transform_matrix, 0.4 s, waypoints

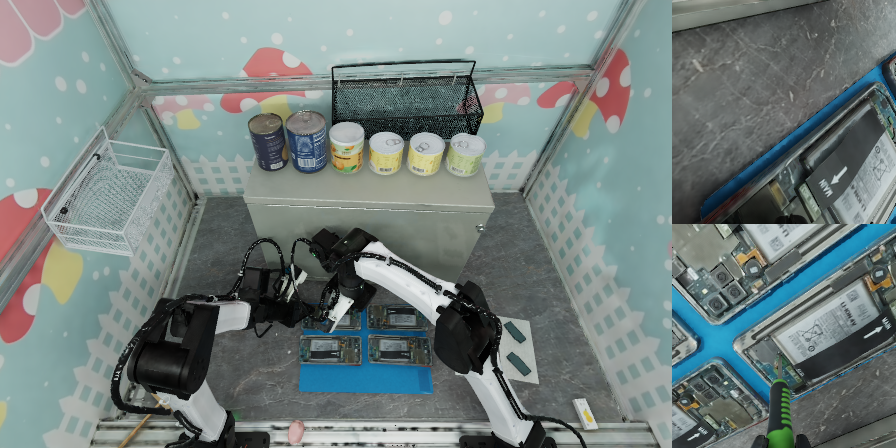R 300 25 100, 0 -1 -100, 59 81 0, 12. L 320 137 25, 27 -73 -63, -53 -66 53, 0. Camera -91 35 908, 62 3 -78, 2 -100 -3
right matrix: -0.807 0.590 0.003 0.300 0.590 0.807 -0.006 0.025 -0.006 -0.003 -1.000 0.100; gripper: 0.012
left matrix: 0.803 -0.531 0.272 0.320 -0.190 -0.660 -0.727 0.137 0.565 0.532 -0.630 0.025; gripper: 0.000

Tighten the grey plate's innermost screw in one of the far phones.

right matrix: -0.806 0.592 -0.014 0.300 0.593 0.805 -0.018 0.023 0.001 -0.022 -1.000 0.091; gripper: 0.000
